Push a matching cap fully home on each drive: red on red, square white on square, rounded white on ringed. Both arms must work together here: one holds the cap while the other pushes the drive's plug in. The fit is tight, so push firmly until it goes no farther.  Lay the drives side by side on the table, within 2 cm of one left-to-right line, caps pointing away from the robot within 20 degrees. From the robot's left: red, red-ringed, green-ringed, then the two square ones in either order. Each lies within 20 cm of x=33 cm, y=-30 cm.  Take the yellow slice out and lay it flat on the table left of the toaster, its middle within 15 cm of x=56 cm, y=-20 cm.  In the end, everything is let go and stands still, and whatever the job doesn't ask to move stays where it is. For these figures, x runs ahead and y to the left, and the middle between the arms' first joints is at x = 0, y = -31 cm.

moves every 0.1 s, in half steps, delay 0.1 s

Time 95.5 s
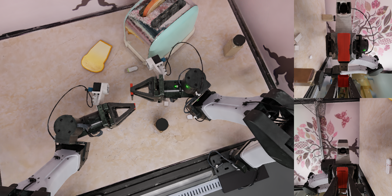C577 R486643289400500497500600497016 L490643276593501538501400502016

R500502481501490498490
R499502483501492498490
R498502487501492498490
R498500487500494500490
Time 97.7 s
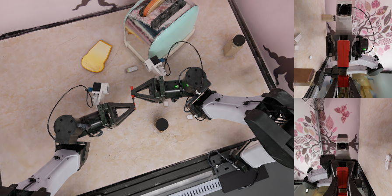C577 R486643286401501490501600498016 L490643276593501538501400502016

R495502488498494499490
R497500491
R496502492
R497502495
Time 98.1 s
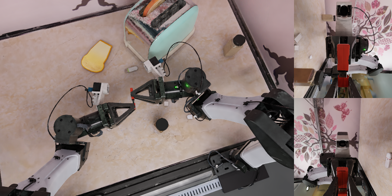C577 R486643285401500488501600498016 L490643276593501538501400502016

R497502495
R497502495
R497502495
R497502497
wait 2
R496504478497494497490 L491498514502488501490
R494506458497490497490 L481496528504478501490
R494508419495474496490 L462488555506464500490
R496514379493456496490 L445482583507452498490
R501518351491442495490 L432478602507444498490
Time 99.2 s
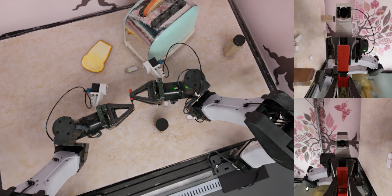C577 R486643284401500489500600499016 L489642276592501539501400500016

R505520323492428493490 L419474619509434497490
R512522302492416493490 L409470631509430497490
R518524283492406491490 L401468643509424497490
R520524269490400493490 L393462649512416495490
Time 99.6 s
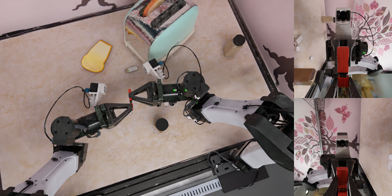C577 R485643284400500492500600498016 L488642276592501539501400500016

R524522258485396493490 L382458656516406495490
R532524246486386491490 L378456663516406495490
R538524237488374492490 L373454670517406493490
R536528237492376491490 L370456669513400493490
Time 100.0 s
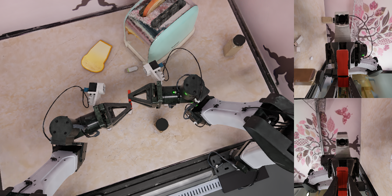C577 R484643283400499495499600496016 L487642277592501539501400499016

R535532234497376491490 L366458667510396495490
R540532234497372491490 L369458664510400495490
R541532234495370490490 L372458667510404495490
R533528261497384491490 L389462652510412495490
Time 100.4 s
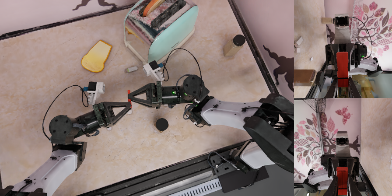C577 R484643283400499495499600496016 L487642277592501540501400499016

R527526288496398492490 L407468634510422495490
R519522345496422492490 L441478601508440496490
R513516399498446493490 L472488569505460497490
R512514435497460495490 L489494547503474499490
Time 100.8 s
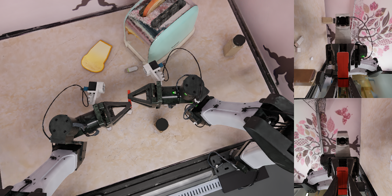C577 R484643283400499495499600497016 L487642277592501539501400500016

R512510468499476496490 L507500525500486500490
R512510476499480496490 L507502519500488500490
R509508486499486496490 L506504514500492500490
R505508483499486496490 L504502514500492500490
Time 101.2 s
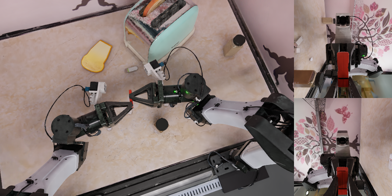C577 R485643283400499493500600498016 L488642278592501540501400500016

R503508482499488496490 L502502513500492500490
R503508482499488496490 L500502513500492500490
R503508482499488496490 L500502515500492500490
R503508482499488496490 L500502515500492500490
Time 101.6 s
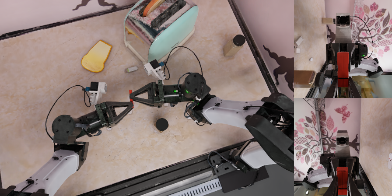C577 R485643283400500492500600498016 L488642278591501540501400500016

R503506482499488497490 L500502515500492500490
R503506482499490497490 L498502514500492500490
R502506482499490497490 L496502513500494500490
R499506483499490497490 L496502511
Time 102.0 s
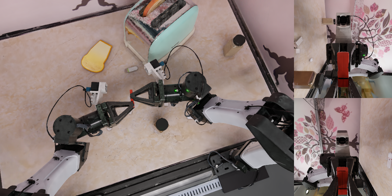C577 R486643284400500491500600498016 L489642278591502541501400500016

R499506483499492497490 L496500511
R499506483499492497490 L496500511
R499506483498492499490 L497500510
R499504483498492499490 L497500510
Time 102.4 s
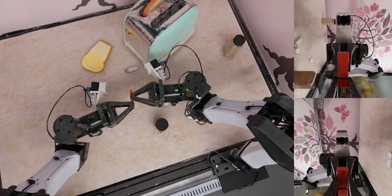C577 R486643284400501491501600498016 L489643278591502541502400501016

R499504483498492499490 L497500510
R499504483498492499490 L497500510
R499504483498492499490 L497498510
R499502483500492500490 L497498510
